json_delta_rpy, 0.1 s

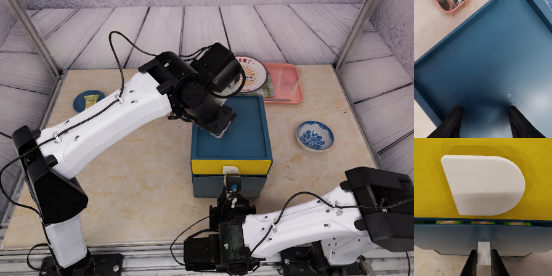R 151 -73 119, 92 -3 -39, -3 -100 0, 14. L 285 -42 235, 35 -28 -89, -62 -78 -1, 53. Camera -117 -8 747, 57 -2 -82, -3 -100 0

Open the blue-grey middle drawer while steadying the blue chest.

{"right": {"position": {"x": -14.0, "y": -0.9, "z": 0.6}, "rotation": {"roll": 0.1, "pitch": 4.0, "yaw": 0.2}, "grip": 0.11}, "left": {"grip": 0.61}}
